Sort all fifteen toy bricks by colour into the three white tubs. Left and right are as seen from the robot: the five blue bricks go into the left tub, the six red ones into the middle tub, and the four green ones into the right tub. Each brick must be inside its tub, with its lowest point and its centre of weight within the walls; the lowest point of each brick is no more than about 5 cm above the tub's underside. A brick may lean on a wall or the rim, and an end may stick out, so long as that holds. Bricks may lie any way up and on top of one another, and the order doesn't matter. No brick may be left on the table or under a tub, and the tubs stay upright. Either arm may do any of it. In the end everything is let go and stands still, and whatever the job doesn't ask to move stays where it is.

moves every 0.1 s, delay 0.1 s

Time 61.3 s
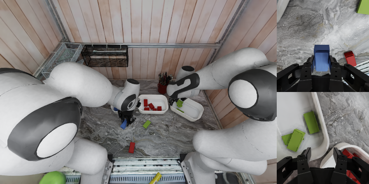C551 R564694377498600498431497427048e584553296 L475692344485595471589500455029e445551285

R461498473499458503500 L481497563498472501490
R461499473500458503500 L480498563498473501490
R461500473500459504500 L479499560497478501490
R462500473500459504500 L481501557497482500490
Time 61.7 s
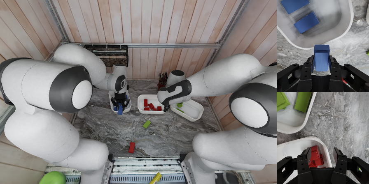C551 R547694366496600495489495401048e580552289 L466692370497594466600500493029e445555303

R461500473500458504500 L491511535498490500490
R459500472500458504500 L497519517499496500490
R455504470501459504500 L502518501
R452507468501460505500 L501511502
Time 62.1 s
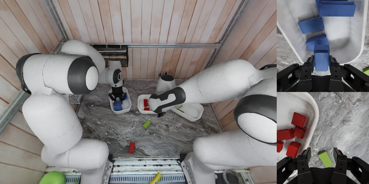C551 R530694354495600493551497414048e578552288 L463699380501593464600501503029e444559315

R461516475500470504500 L500502501
R474521484500480503500
R490519496500489501500
R496513499500495501500
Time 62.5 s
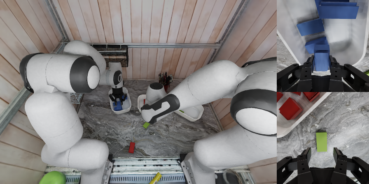C551 R518702346493599491577500436048e576554294 L463699380501593464600501503029e444560316

R500504501
hold
hold
hold
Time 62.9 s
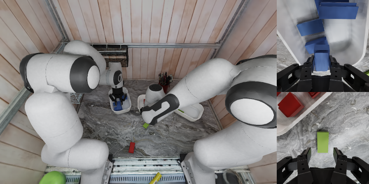C551 R518702347493599492577500437048e576555301 L463699380501593464600501503029e444560317

R501511500 L500505500
R502521500 L500512500
R501529501 L500518500
R500527502 L500518501
R499516502 L500511501
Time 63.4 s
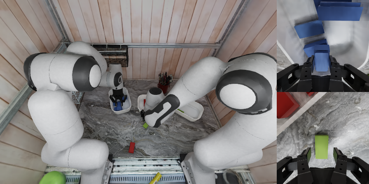C551 R518712347493599491578500437048e575558309 L463705380501593464600501503029e444561319

R499509501 L500505501
R500504501501501500460 L500503501500500500514
R500503500500501500460 L500504501500500500511
R500502500500500500460 L500503501500500500511
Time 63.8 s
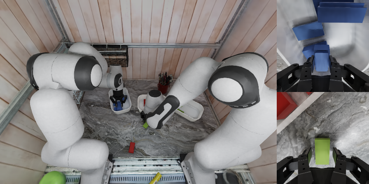C551 R518715346493599492577500436036e574560314 L463706380501593464600501503035e444562321

R500500501500500500464 L500502501500500500505
R500500501500500500471
R500500500500500500471
R500500500500500500471
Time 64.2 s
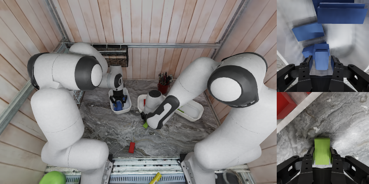C551 R518715347493599492577500436029e574559312 L463706380501593464600501503040e444562320

R500491500 L500493500
R501483500 L501484500
R511462502 L510471485500501500508
R521450503500499499490 L520465470500502500508
R541453507499499498490 L531475451499503500506
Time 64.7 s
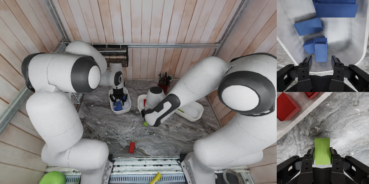C551 R522702349493599492577500437029e576555299 L467697375500593463600501501049e445558313

R552465509 L533486445499503500500
R564484513498499500490 L530497442498503500500
R567493515498498500490 L528498442499504500500
R564498513498498499490 L524499440498505500500
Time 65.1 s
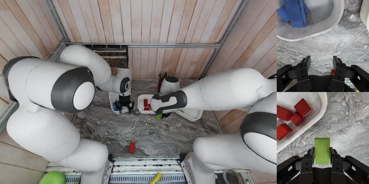C551 R546693353495599490578498438029e578552278 L480693351497592461600501495049e447553296

R564499514498498498490 L522500438498505499500
R566500515 L518501438498504499500
R566500515499498499490 L515500438499504499500
R566500515499498499490 L512504438499504500500
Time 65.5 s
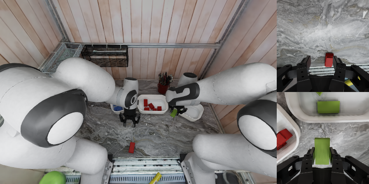C551 R574692359497599489580495440029e581552280 L488693326494590458599501487049e446551282

R564501514498498498490 L510509438499503500500
R561501515 L506517455
R558503514 L503521471500501499500
R535513509 L500517490
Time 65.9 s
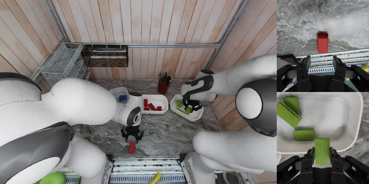C551 R599693365499599487580493441029e586552288 L490698306492590457599501483049e446551274

R515523504 L500512496
R499522501 L500505501
R500513500
R502503500
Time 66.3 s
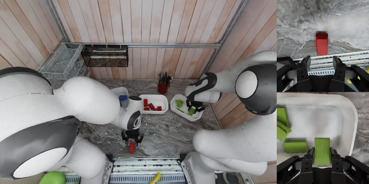C551 R603700366499599487580493441029e591552296 L490701305492590457599500483049e448551277

hold
hold
hold
hold
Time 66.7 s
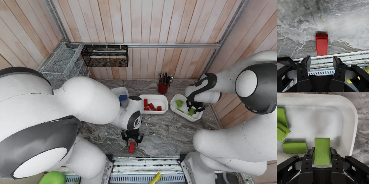C551 R603701366499599487580493441029e592553297 L490701305493590457599500483049e448551278

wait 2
R500511500 L500510500
R500521500 L500521500500499500500
R500529500 L500528500
R500527501 L500526500
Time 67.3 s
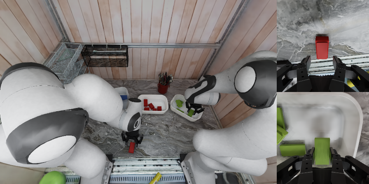C551 R603708365499599487580493441029e594554302 L490709305493590456599500484049e452552285

R501516502 L502516501
R500509502 L501510501
R501503501499500499514 L501504501500499500460
R500503500499500500510 L500502501500499501460
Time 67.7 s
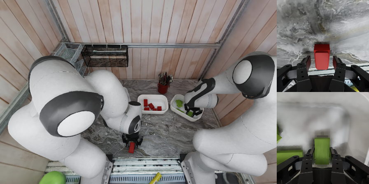C551 R603713366499599486580493441029e598556309 L490714305493590457599500485045e456554294

R500502500500500500510 L500501501500500501460
L501500501500501500464
L501500500500500500471
L500500500500500500471
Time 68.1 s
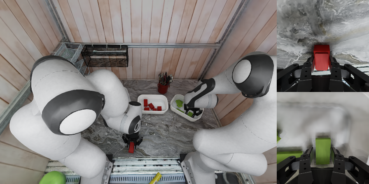C551 R603714366499599486580493441039e598556309 L490714305493590456599500484029e456554293

L500500500500500500471
hold
R500489500 L500491501
R500480500 L500481501
R499456500 L504460511501504500490
R498440499 L507447519501508500490
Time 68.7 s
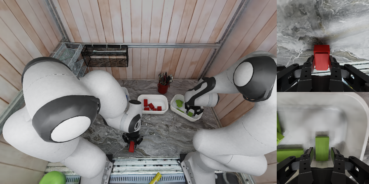C551 R604706366499599487580493441039e594554300 L491707306492590457598500482029e453552288

R498439499499500500540 L514452539501514500490
R498451498499500500540 L518466553501518500490
R500475500499500501540 L522487565501521500490
R501485500500500501534 L523494564501523501490
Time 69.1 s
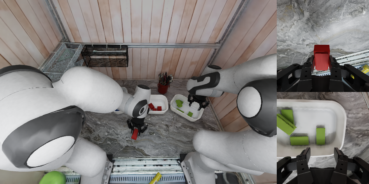C551 R603684366500599486581492441060e585551282 L499692327484592463591499458029e450552286

R500495500500500501525 L524497564500524502490
R499498500500500500516 L524497564500524502490
R500501500499500500507 L523498566499523502490
L523499566499523503490
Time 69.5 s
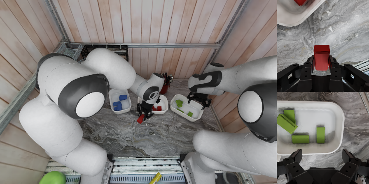C551 R603683366499599486581493441085e584551280 L509692353471592472570500428029e458559307

L523499563498520503490
L524500562498516503490
L515512542499509502490
L508523524500505502490
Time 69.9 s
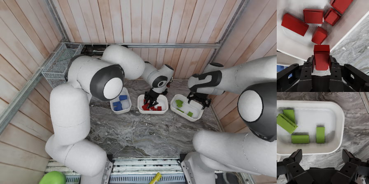C551 R603683366499599486581492441085e584551280 L518694377463590478551500414029e465569323

L502527506
L501522503
L499511502
L499506501
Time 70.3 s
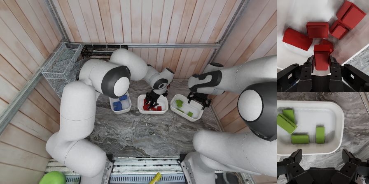C551 R603683366499599486581492441085e584551280 L519704378462590478549500413029e469576329

L500502501500500501514
L499501501500500501511
L499500501500500500511
L499499501501500500505
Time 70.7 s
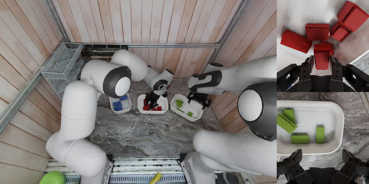C551 R603683366499599486581492441085e584551281 L519705378462590478549500413040e469577330

L500498501
L499498500
L499498500
L499498500
L499498500
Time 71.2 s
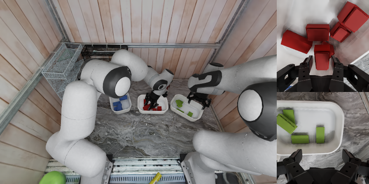C551 R603683366499599486581492441085e584551281 L519705379462590478549500413040e469576330

hold
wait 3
L499491500
L499483500
L498463498
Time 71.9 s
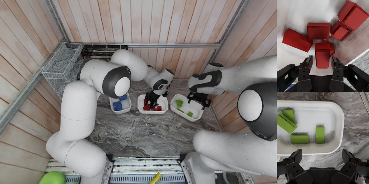C551 R603683366499599486581492441085e584551281 L519702379461590479549501413040e468574327

L498451495
L493454489499500500540
L489466485499500500540
L489488485499499499540
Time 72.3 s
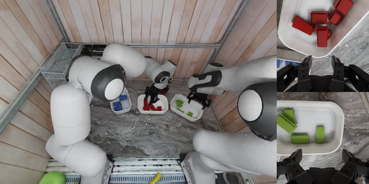C551 R603683366499599486581492441085e584551281 L516684375461589479549501413052e465567320

L493497490499500499533
L497501495500500499525
L500501498500500500517
L501500500500500499508
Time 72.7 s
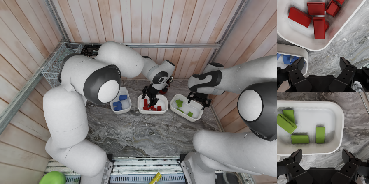C551 R603683366499599486581492441085e584551281 L514683373461590479550501413085e463564317

hold
hold
hold
hold
hold
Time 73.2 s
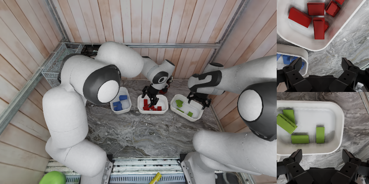C551 R603683366499599486581492441085e584551281 L514683373462590479549500413085e462564316

hold
hold
hold
hold
